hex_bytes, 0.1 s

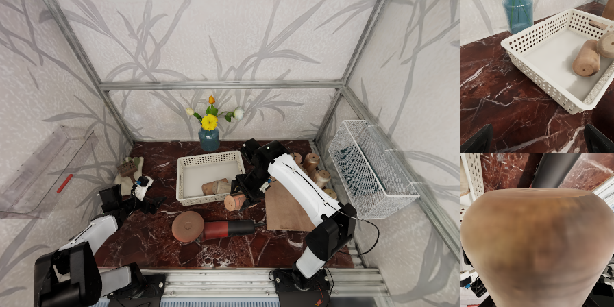R 20 628 307, -50 83 -26, 51 5 -86, 59. L -333 751 408, 52 48 71, 80 -1 -59, 95. Camera 878, -1 76 65, 100 1 0

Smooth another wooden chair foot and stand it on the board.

87A8447E581F89F7FACBE8047FD800800800800014
